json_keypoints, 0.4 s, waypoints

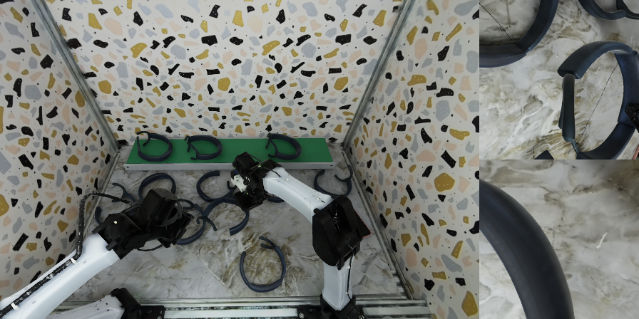R 322 -50 118, 12 20 -97, 53 -84 -11, 19. L 216 137 195, 50 -36 -79, 59 -53 61, 41. Camera -144 -25 876, 68 0 -74, -1 -100 0
{"right": {"points": [307.7, -73.8, 234.5, 311.9, -33.5, 119.9, 332.6, -66.3, 115.8]}, "left": {"points": [156.1, 179.6, 289.7, 233.9, 120.7, 213.6, 198.0, 152.6, 176.4]}}

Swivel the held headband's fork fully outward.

{"right": {"points": [307.7, -73.8, 234.5, 317.0, -41.5, 118.9, 327.6, -58.3, 116.8]}, "left": {"points": [159.3, 176.4, 295.5, 238.2, 116.4, 221.5, 203.0, 147.0, 183.6]}}
